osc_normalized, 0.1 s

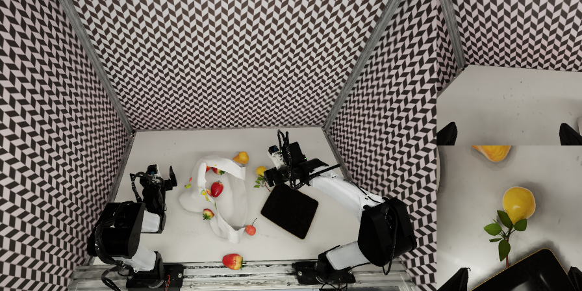R 347 -171 127, 45 21 -87, 39 -92 -2, 87. L 373 321 142, 99 12 -10, 12 -99 1, 92. Camera -108 65 889, 63 0 -77, -2 -100 -2

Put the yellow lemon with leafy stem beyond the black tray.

[0.051, 0.017, -0.036, -0.010, 0.018, -0.018, -0.89, 0.000, 0.000, 0.000, 0.000, 0.000, 0.000, -1.00]
